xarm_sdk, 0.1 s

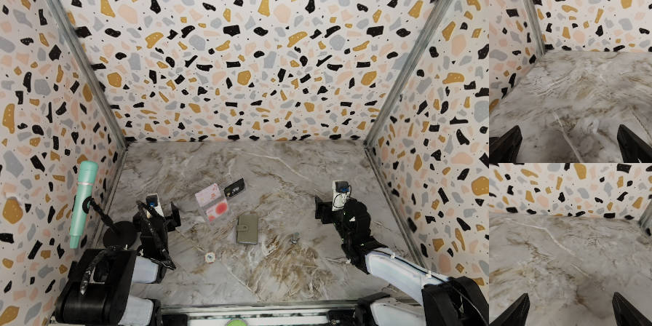R 345 -253 153, 94 4 -33, 6 -100 3, 81. L 338 332 114, 94 25 -25, 24 -97 -6, 92. Camera -129 60 893, 65 -3 -76, -3 -100 2
right.set_servo_cartesian([345.0, -253.0, 152.8, 174.3, -70.4, 8.5])
right.set_gripper_position(751)
left.set_servo_cartesian([338.0, 331.8, 114.1, -167.0, -75.0, 1.3])
left.set_gripper_position(850)

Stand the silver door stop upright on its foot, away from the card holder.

right.set_servo_cartesian([299.6, -220.0, 126.0, 177.1, -47.8, 4.8])
right.set_gripper_position(683)
